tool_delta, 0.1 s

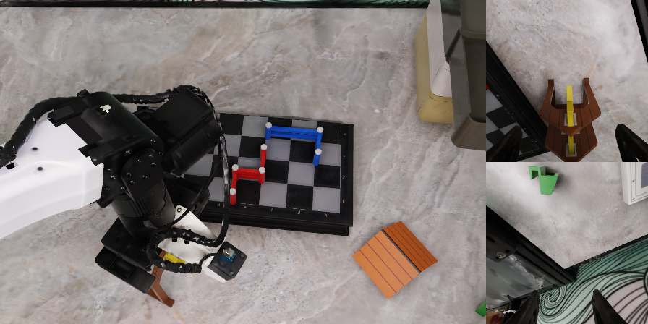R 417 593 157, 21 97 -15, 57 0 82, 51. L -100 610 227, 7 100 -4, -50 0 -87, 92. Camera 731, -1 87 50, 100 1 0

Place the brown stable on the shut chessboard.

R500500500500500500501 L497501506500504498501
